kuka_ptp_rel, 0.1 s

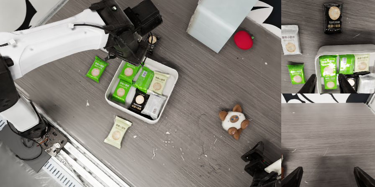R joints 1 92 21 42 4 1, 378 -308 52, 87 -5 -49, -5 -100 2, 85. L joints -18 102 80 -59 -4 -29, 352 204 102, 17 2 -98, 19 -98 1, 36. Camera 145 5 763, 19 15 -97, 62 -79 0

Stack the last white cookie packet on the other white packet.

L: PTP_REL {A1 -2.06, A2 0.48, A3 0.49, A4 -0.38, A5 -0.28, A6 -2.00}
L: GRIP(30.1)
